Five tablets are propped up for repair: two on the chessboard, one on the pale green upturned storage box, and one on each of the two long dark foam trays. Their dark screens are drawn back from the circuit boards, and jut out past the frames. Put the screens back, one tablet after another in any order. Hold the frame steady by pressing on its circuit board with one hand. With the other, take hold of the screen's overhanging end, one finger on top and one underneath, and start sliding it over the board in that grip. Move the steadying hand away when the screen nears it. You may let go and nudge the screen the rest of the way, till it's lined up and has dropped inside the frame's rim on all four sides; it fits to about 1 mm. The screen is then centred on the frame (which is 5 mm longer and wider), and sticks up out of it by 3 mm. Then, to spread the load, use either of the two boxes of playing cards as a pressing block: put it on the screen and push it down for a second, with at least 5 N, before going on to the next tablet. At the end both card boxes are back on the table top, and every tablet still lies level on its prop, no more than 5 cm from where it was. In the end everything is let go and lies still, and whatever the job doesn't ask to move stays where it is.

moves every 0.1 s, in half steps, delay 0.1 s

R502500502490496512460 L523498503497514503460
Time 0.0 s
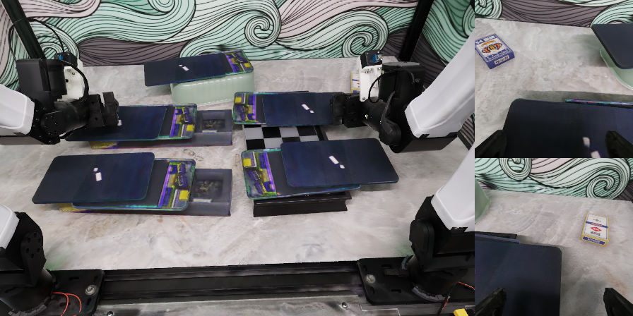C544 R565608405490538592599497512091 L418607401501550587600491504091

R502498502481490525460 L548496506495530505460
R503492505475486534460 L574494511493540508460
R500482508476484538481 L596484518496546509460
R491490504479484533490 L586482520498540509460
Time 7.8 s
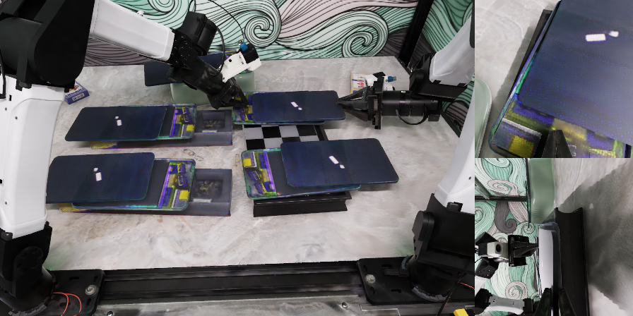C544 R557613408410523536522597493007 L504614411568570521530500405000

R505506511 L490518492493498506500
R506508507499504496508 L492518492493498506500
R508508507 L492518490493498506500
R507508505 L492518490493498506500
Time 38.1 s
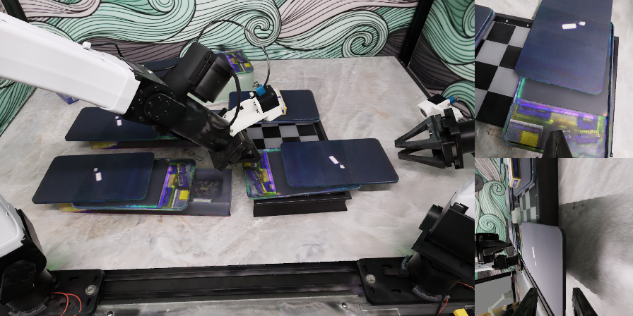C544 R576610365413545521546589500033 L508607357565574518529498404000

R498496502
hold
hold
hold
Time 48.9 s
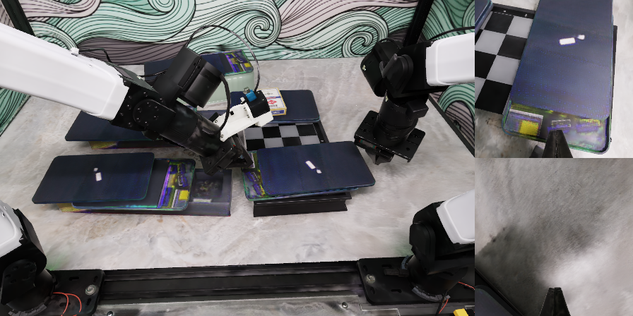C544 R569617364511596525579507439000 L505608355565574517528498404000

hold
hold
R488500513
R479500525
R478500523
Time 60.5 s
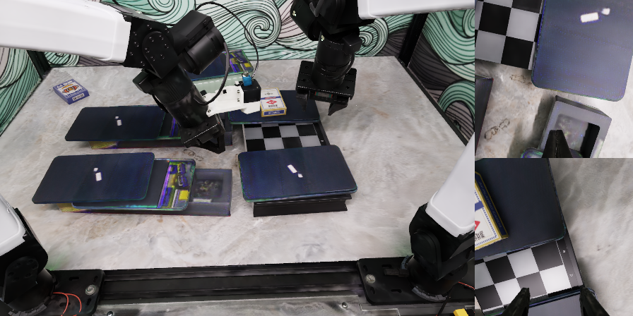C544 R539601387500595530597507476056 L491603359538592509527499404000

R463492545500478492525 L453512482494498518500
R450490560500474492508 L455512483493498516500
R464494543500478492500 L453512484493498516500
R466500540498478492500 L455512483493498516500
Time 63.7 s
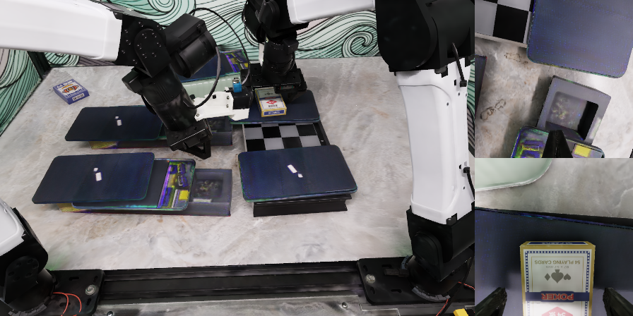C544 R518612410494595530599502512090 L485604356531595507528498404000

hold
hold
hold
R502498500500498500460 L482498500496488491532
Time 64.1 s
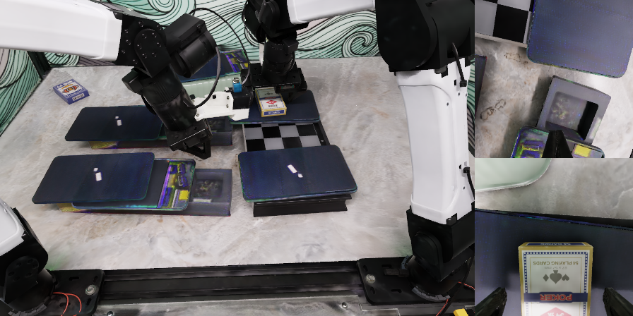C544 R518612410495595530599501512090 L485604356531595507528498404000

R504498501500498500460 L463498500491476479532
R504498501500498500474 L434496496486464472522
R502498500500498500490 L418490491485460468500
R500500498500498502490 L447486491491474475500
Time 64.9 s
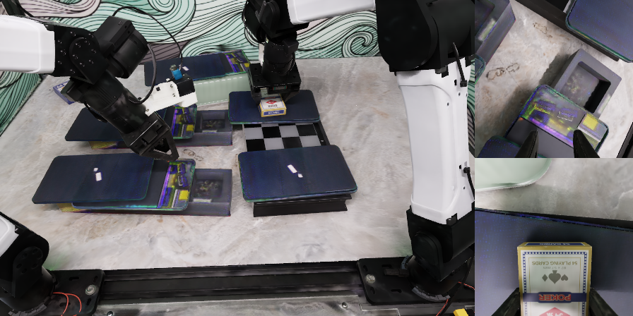C544 R519612410495595530599501513057 L467603358547588510553482417032

R500444498 L442494480486476472500
R500444498 L450500476485480477500
R501442475500496502490 L445498475487480476500
R504450452501492504490 L445496473486482472500
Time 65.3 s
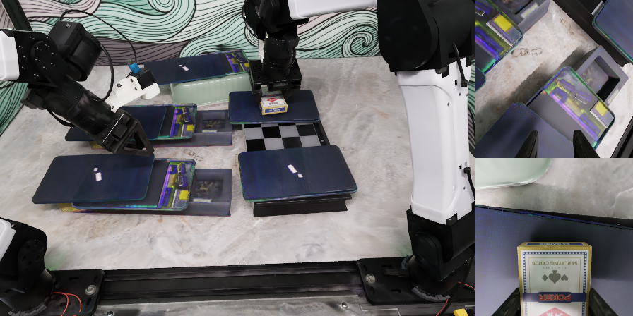C544 R519610410496596529599500514057 L457602359554583515563472428032

R506454452501492504490 L451500474487484478500
R503454440503492505490 L457500471487486478500
R498458435506490507490 L464500467487490476500
R500466424505490505490 L454500469486486474500
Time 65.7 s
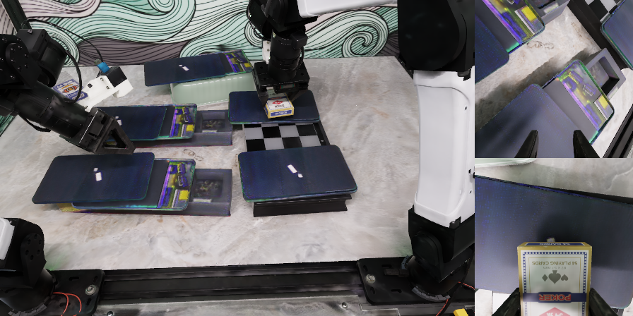C544 R522608401496596527598499517057 L447601359560578519569462438032

R498464425508490507490 L450500470486484474500
R497464429510490508490 L456502469486484472500
R498468433510492508490 L460504468486486472500
R500472433508492508490 L461502470486484472500
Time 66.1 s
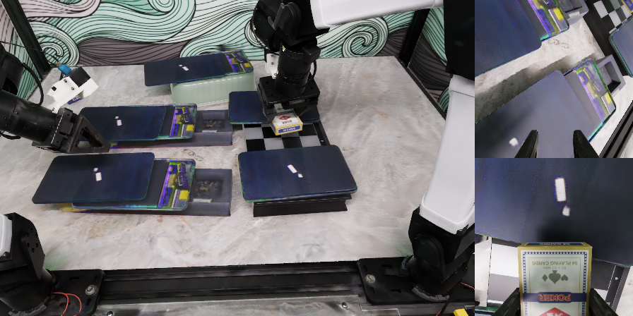C544 R523607386495597525597499524057 L436601359564572525573453450032

R499476431508494508490 L461500470485484470500
R502480432508494508490 L464496475488484472500
R501482430508494508490 L461494480490484472500
R501486430508496508490 L460490484494482471500
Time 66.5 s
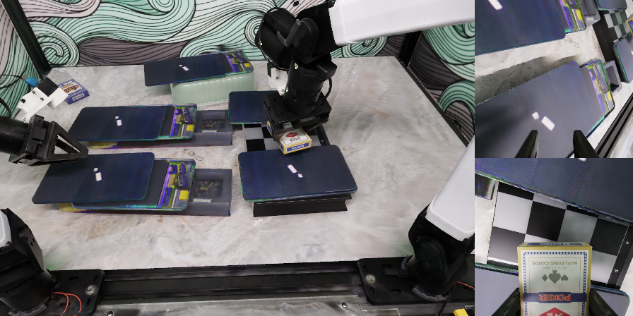C544 R525607373493596525595499531057 L426603357568567529573441464032

R500488434508496508490 L460488484494482471500
R501496438508496507490 L453492484491478469500
R502502442508496507490 L446494485490474465500
R499498466508500507490 L466492487492482471500
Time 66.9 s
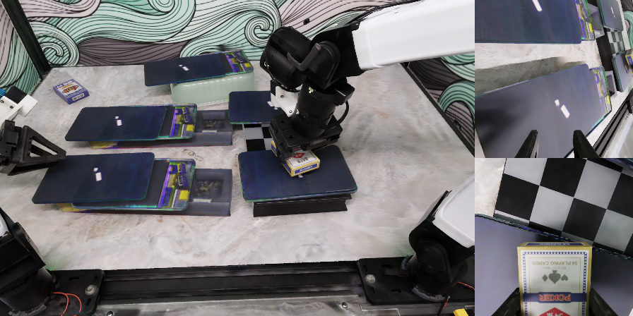C544 R526609360490596525593500537057 L415604356571561536570432477032

R495500489508502507490 L466498487491480469500
R492504510508506507490 L463500488491476467500
R493502514508506507490 L471498490492480471500
R496504511505506505490 L476504491491476469500
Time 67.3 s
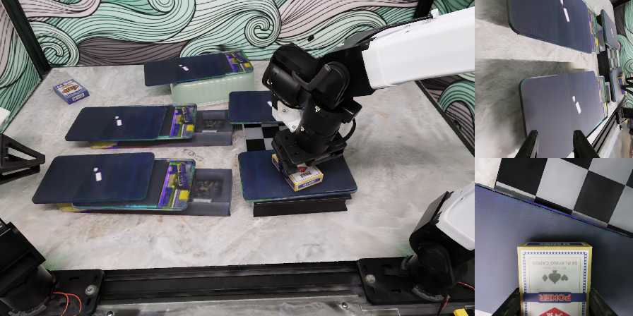C544 R527611355488596525592501539057 L405608356572554543564423490032

R497508507502506502490 L484506493491472467500
R505514497498506498490 L495502495491478469500
R514522487492504493490 L501496496493484477500
R520528479488504490490 L512488497497494484500
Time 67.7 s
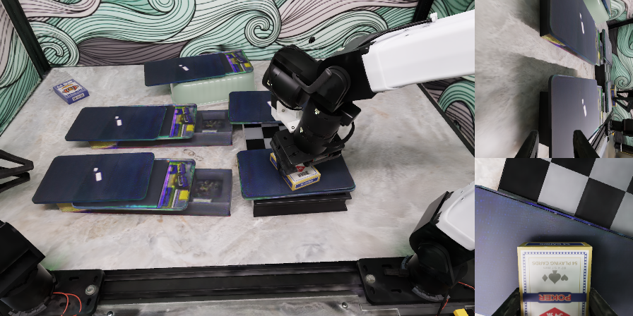C544 R526612357487595527592501539057 L400611355572549550556417500032

R525534474485504487490 L514486499497496488500
R527536472485504487490 L514486497497496488500
R527534472485504487490 L514486497497496488500
R527534472485504487490 L514488497497496488500
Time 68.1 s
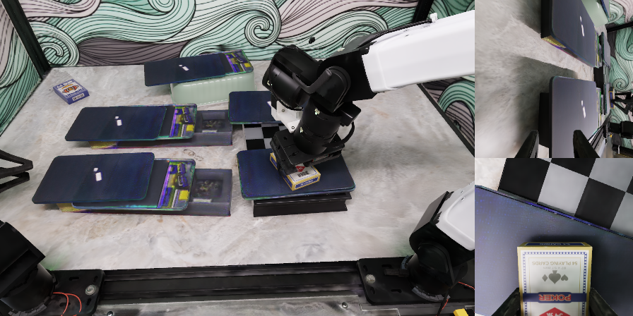C544 R526612357487595527592501539057 L400610355572548551555417501032

R527534474485504487490 L513490495498498490500
R527534474485504487490 L513492495496500493500
R527534474485504487490 L511496494497500495500
R527534472485504487490 L507498494
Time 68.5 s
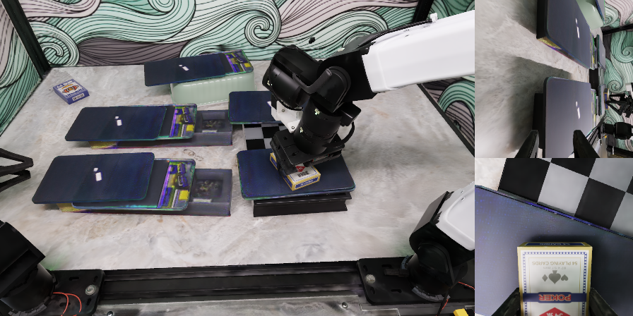C544 R526612357487595527592501539057 L401609355573546551552415502032

R527534472485504487490 L503500497
R527534474485504487490
R527534474485504487490
R527534474485504487490
R527534472485504487490
R527534472485504487490
R524530476485504489490
R520526481488506490490
R517522484490504492490
R514518487492504493490
R510514490493504495490
R508512492495504495490
R508514492495504495490
R510514492495504495490
R510512492495506495490
R510514492495506495490
R510514492495506495490
R511514494495506495490
R511514494495506495490
R511514494495506495490
R511512494495506495490
R510514492495506495490
R510514492495506495490
R510514492495506495490
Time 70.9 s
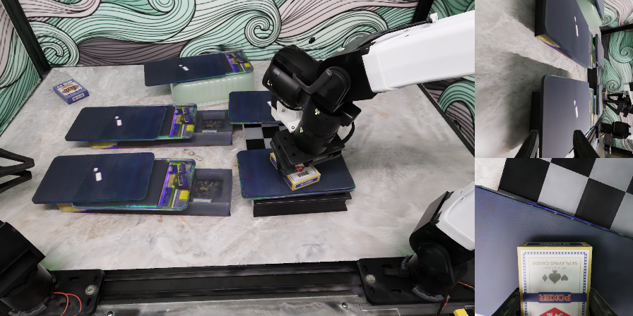C544 R526612357487595528592501539057 L402609355573545551551414503033

R511514494495506495490
R511500494495506495490
R511486494495506495490
R510474492495506495490
R509460494495506495490
R507450496495504497490
R500440502
R512442526501510504490
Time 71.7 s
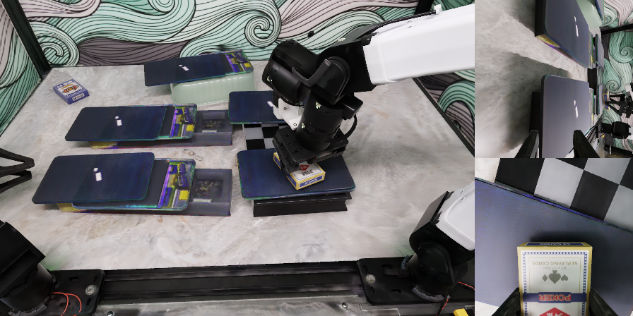C544 R527609355490596524592499539057 L402609355573545551551414503033

R529446547503518503490
R542456569503520503490
R543464575503516503490
R541472575500512502490
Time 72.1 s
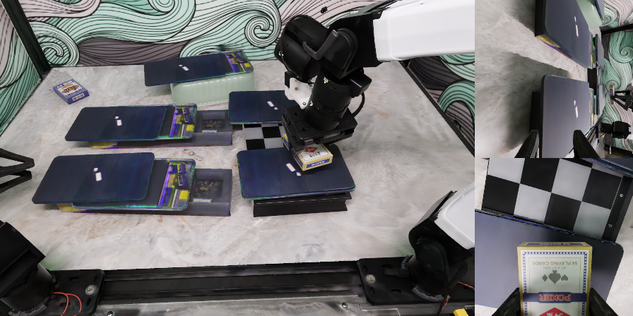C544 R533604363492596526596500530057 L402609355573545551551414503033

R539476575500508502490
R535476578503508503490
R536478580505508505490
R534480583505508505490
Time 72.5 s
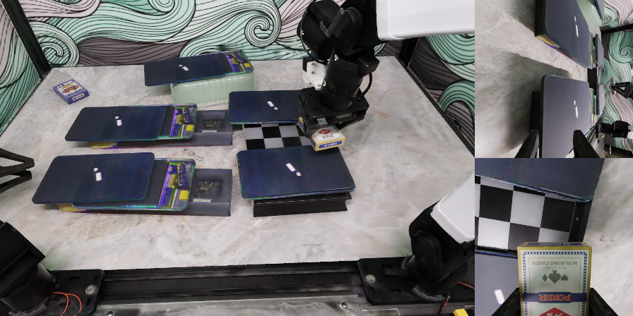C544 R541604374496597525598499522057 L402609355573545551551414503033

R534480589508508507490
R532480591508508507490
R533482593510508506490
R533482593510508506490
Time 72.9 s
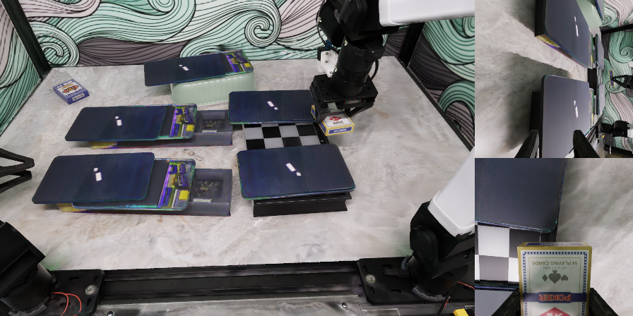C544 R549605385497597525599499515057 L402609355573545551551414503033

R535484593510510506490
R537484594510510506490
R537486594510512506490
R536488592510512506490
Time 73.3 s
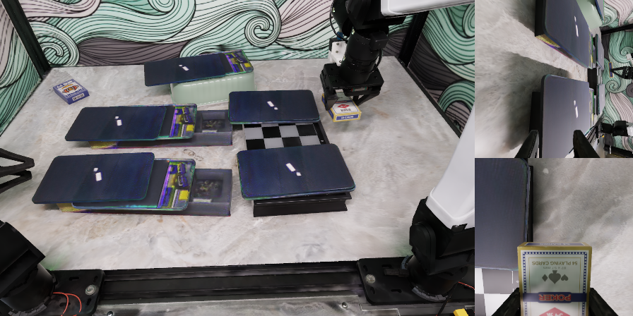C544 R557606398499597525600499508057 L402609355573545551551414503033

R536490592509512504490
R538492592509512504490
R540492592509512504490
R542494591509512504490
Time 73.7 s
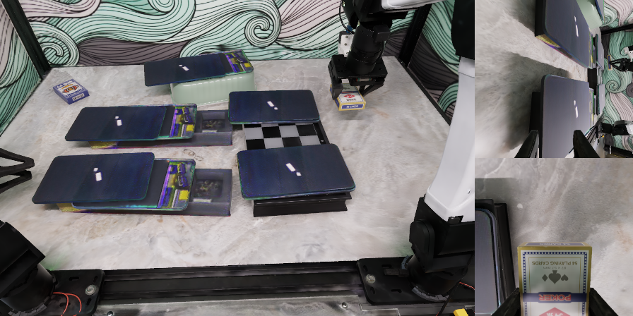C544 R564608410501597526600499501057 L402609355573545551551414503033

R542496591507512505490
R542496589507512505490
R543502585505512505490
R544506579505514503490
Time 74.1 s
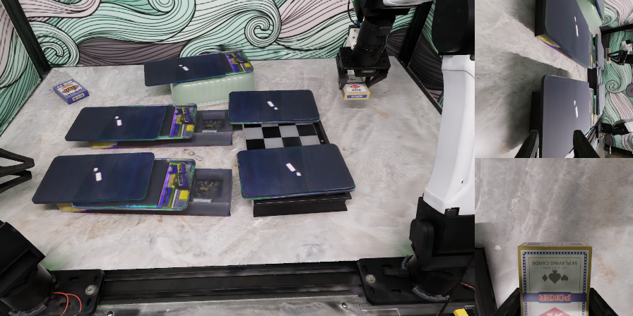C544 R571611424502596528600499495057 L402609355573545551551414503033

R543508577503514503490
R543512575503514503490
R543516575503516503490
R544518568501516504490
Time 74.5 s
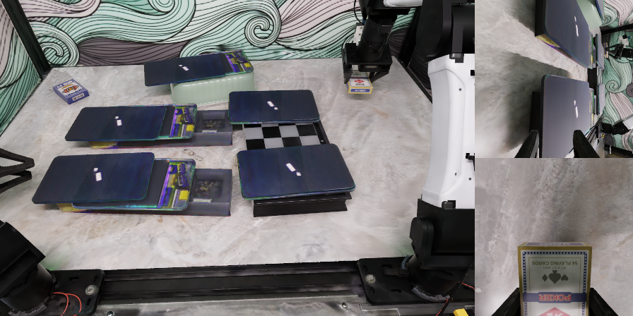C544 R578615436504595530599500489057 L402609355573545551551414503033

R543526564501520504490
R539532559501522506490
R526532535501518504490
R516528515501514504490
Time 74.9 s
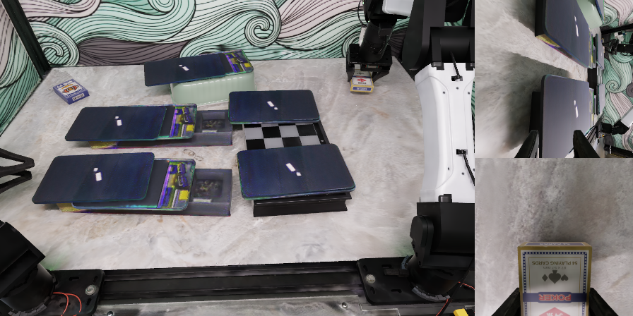C544 R585622447505595530598501482057 L402609355573545551551414503033

R505512503500508502490
R504502507502506502490
R504500507502506502490
R503498505502506502490
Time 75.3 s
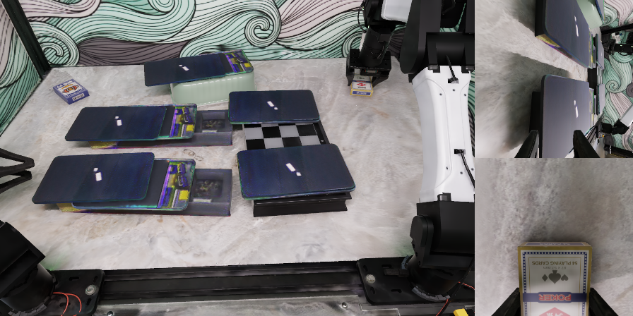C544 R585625447505596529598501480057 L402609355573545551551414503033

R503500505502506502530
R503498505502506502530
R503500505502506502521
R503500503
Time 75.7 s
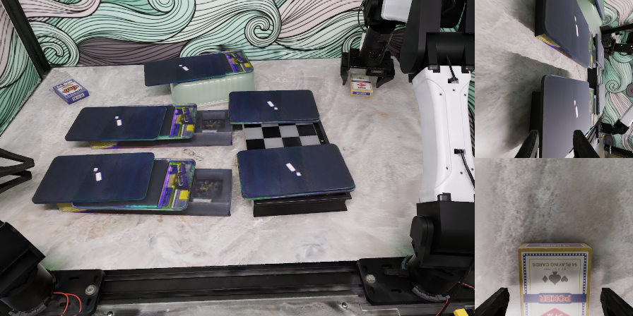C544 R585625447505595529598501479086 L402609355573545551551414503033

R503500503
hold
hold
R502488502
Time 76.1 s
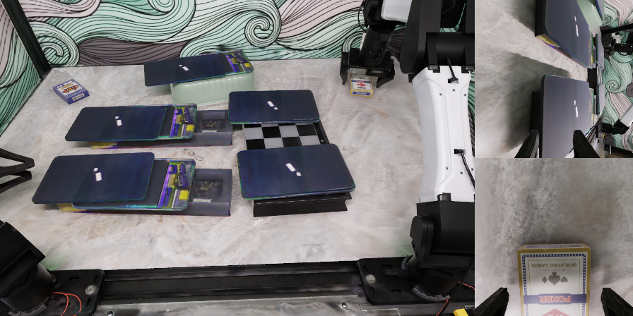C544 R585625448505595530597502477086 L402609355573545551551414503033

R502474502
R502448500
R501430496
R502418489500500500500
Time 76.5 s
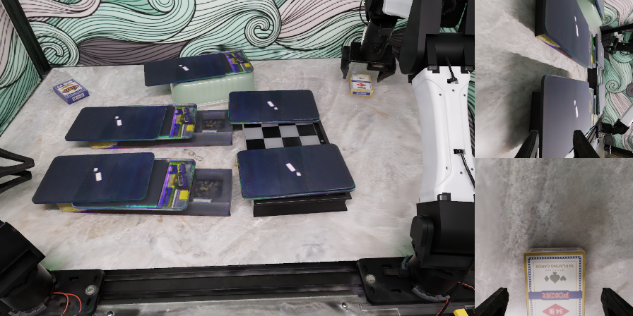C544 R586620450505594533597502477086 L402609355573545551551414503033

R500418482500500500500
R498450474
R499462478
R499468484
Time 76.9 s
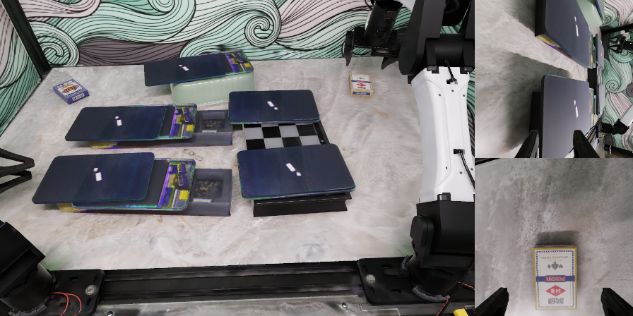C544 R586612450505594533597503477086 L402609355573545551551414503033

R500466490
R500466492
R501466494
R501466496
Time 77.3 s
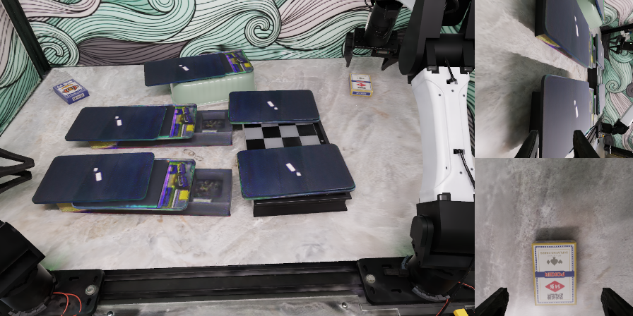C544 R586612448505595531597502477086 L402609355573545551551414503033

R502468498
R500474500
R500488500
hold
